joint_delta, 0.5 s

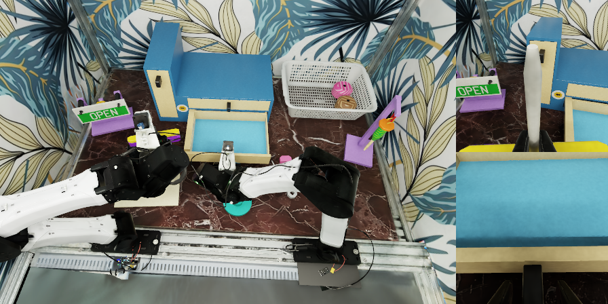R joints 69 107 57 -11 50 54, 258 10 55, 81 1 -59, 2 -100 1, 36. L joints -65 49 47 -44 -74 -46, 227 213 275, 95 24 -21, 24 -97 0, 7. Camera -173 6 848, 52 0 -86, 4 -100 2

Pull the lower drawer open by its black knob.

R546464511398524563501 L500500500500500500493
